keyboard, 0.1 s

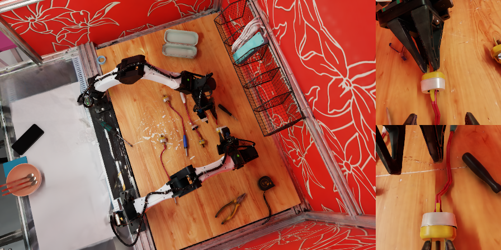R 171 1359 316, -28 51 82, 94 -1 33, 14. L 119 1331 388, 46 54 -70, -87 42 -25, 43. Camera 1400, 1 97 26, 100 -1 0

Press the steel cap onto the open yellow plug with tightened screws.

R> x7 L> s1 x1
